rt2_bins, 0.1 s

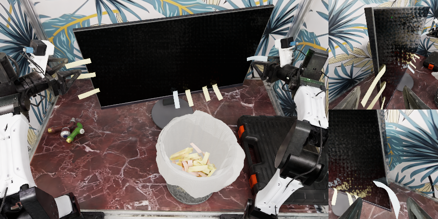R 476 -360 335, 81 55 -20, 54 -84 -8, 65. L 326 276 427, 75 -65 -11, -66 -75 -9, 65. Camera -208 -12 867, 65 1 -76, 1 -100 0

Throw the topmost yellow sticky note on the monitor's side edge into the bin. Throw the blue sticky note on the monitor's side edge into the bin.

0 128 130 128 127 128 127 107 127 125 128 128 128 128 106
